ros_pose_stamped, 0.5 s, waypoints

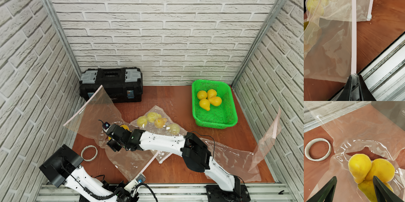R 253 263 95, 44 53 -73, 81 -58 7, 69. L 36 156 53, 65 -23 -72, -61 -72 -32, 12. Camera -127 67 883, 63 -1 -78, -1 -100 0
right_pose: {position: {x: 0.2529, y: 0.2635, z: 0.0953}, orientation: {x: -0.821, y: -0.434, z: -0.343, w: 0.141}}
right_gripper: {position: 0.0693}
left_pose: {position: {x: 0.0358, y: 0.1562, z: 0.0526}, orientation: {x: -0.850, y: 0.372, z: -0.372, w: 0.026}}
left_gripper: {position: 0.0118}

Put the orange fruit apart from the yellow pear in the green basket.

right_pose: {position: {x: 0.2790, y: 0.2794, z: 0.0452}, orientation: {x: -0.848, y: -0.390, z: -0.347, w: 0.093}}
right_gripper: {position: 0.0692}
left_pose: {position: {x: 0.0358, y: 0.1562, z: 0.0526}, orientation: {x: -0.851, y: 0.372, z: -0.371, w: 0.026}}
left_gripper: {position: 0.0080}
